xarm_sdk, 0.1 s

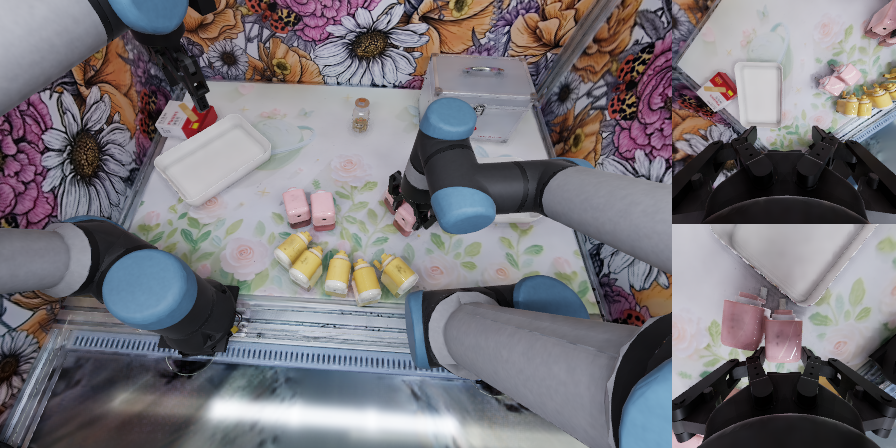R 242 -133 71, 0 1 -100, -75 -67 -1, 56. L 330 304 304, -1 3 -100, -66 -75 -1, 85. Camera -120 10 689, 47 3 -88, 7 -100 0
right.set_servo_cartesian([242.0, -132.9, 71.0, -179.6, 0.2, -48.3])
right.set_gripper_position(556)
left.set_servo_cartesian([330.0, 303.7, 304.2, -179.2, 1.5, -41.4])
left.set_gripper_position(849)

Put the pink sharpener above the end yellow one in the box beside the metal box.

right.set_servo_cartesian([244.7, -135.5, 70.0, -179.6, 0.2, -48.4])
right.set_gripper_position(560)
left.set_servo_cartesian([329.9, 303.8, 304.1, -179.2, 1.6, -41.4])
